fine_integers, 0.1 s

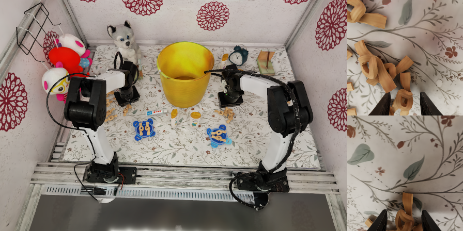R 354 -180 20, 15 5 -99, 20 -98 -2, 42. L 346 290 20, 15 14 -98, 52 -85 -4, 38. Camera -190 34 873, 49 3 -87, 5 -100 -1
35397,-17975,2003,-30786,-3084,-2462,4168,34624,28961,1975,-29222,-8102,-2824,3805

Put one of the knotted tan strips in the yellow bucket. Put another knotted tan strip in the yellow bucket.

35174,-17986,1447,-30738,-3084,-2454,4044,34709,29413,1510,-29001,-8034,-3159,3777
